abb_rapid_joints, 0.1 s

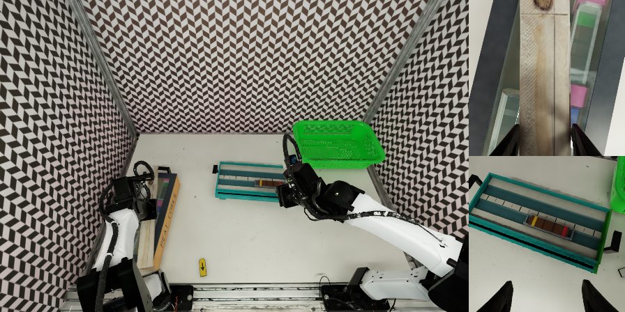R joints 46 74 64 -42 21 24, 278 -99 217, 64 17 -75, 26 -97 0, 62. L joints 21 66 40 -36 7 9, 262 383 102, 47 5 -88, 15 -99 2, 46. Camera -129 80 883, 63 -1 -77, -1 -100 1
T_ROB_R: MoveAbsJ [45.9,73.6,64.3,-42.4,20.5,23.7], vmax, fine, tool0;
T_ROB_R: g_MoveTo 62.2;
T_ROB_L: MoveAbsJ [20.6,65.9,39.8,-35.5,7.3,9.3], vmax, fine, tool0;
T_ROB_L: g_MoveTo 46.4;

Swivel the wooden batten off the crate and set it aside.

T_ROB_R: g_MoveTo 61.7;
T_ROB_L: MoveAbsJ [18.4,64.1,42.4,-39.2,1.2,-0.9], vmax, fine, tool0;
T_ROB_L: g_MoveTo 34.3;
